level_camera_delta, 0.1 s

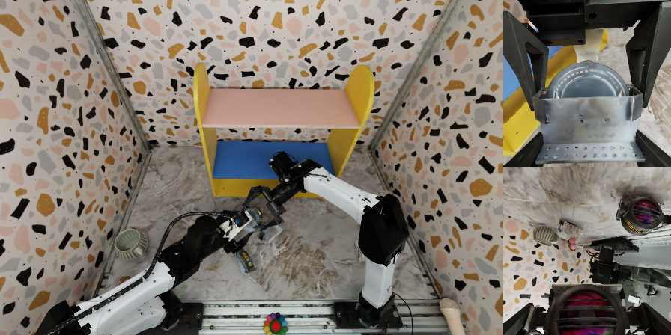R 17 692 371, -73 58 -35, 57 24 -78, 95. L -19 700 347, 66 40 63, 57 27 -77, 75. Camera 880, 1 77 64, 100 -1 0

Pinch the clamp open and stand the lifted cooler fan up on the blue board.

R501501500500501500500 L500500500500500500493
